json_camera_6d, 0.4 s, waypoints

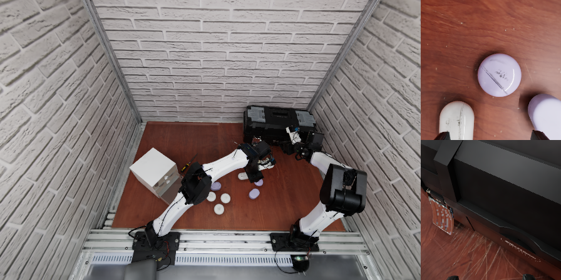R 408 11 948, -39 -28 88, 90 -32 30, 43. L 225 182 872, 31 54 78, 25 75 -61, 57. Camera 877, 2 -63 -78
{"right": {"position": [0.408, 0.011, 0.948], "rotation": [-0.202, -0.906, -0.373, 0.899, -0.323, 0.297], "gripper": 0.043}, "left": {"position": [0.225, 0.182, 0.872], "rotation": [0.919, -0.382, -0.099, 0.246, 0.751, -0.613], "gripper": 0.057}}

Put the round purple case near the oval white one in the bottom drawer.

{"right": {"position": [0.408, 0.011, 0.948], "rotation": [-0.201, -0.906, -0.372, 0.899, -0.322, 0.298], "gripper": 0.044}, "left": {"position": [0.245, 0.195, 0.883], "rotation": [0.900, -0.430, -0.066, 0.310, 0.741, -0.595], "gripper": 0.056}}
